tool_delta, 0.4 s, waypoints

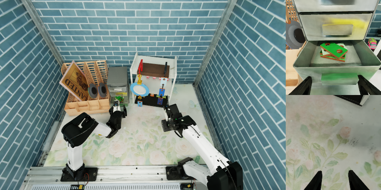R 154 748 376, -12 89 44, 97 1 24, 45. L -177 807 551, -7 22 97, 100 0 8, 76. Camera 894, 0 77 64, 100 -1 0

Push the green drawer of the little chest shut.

R493500506500495497499 L517508560498500501501
